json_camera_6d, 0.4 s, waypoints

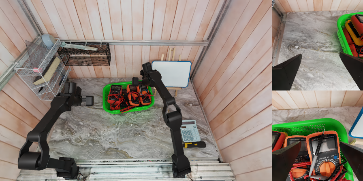R 46 -46 998, -26 14 96, 97 3 25, 85. L -353 65 876, -2 3 100, 100 0 2, 85. Camera 907, 0 -63 -78
{"right": {"position": [0.046, -0.046, 0.998], "rotation": [-0.004, -0.990, 0.141, 0.967, 0.033, 0.254], "gripper": 0.085}, "left": {"position": [-0.353, 0.065, 0.876], "rotation": [0.000, -1.000, 0.028, 1.000, 0.000, 0.018], "gripper": 0.085}}

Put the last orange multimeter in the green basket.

{"right": {"position": [0.049, -0.052, 0.954], "rotation": [-0.038, -0.994, 0.098, 0.981, -0.018, 0.194], "gripper": 0.086}, "left": {"position": [-0.353, 0.065, 0.876], "rotation": [0.000, -1.000, 0.028, 1.000, 0.000, 0.019], "gripper": 0.086}}
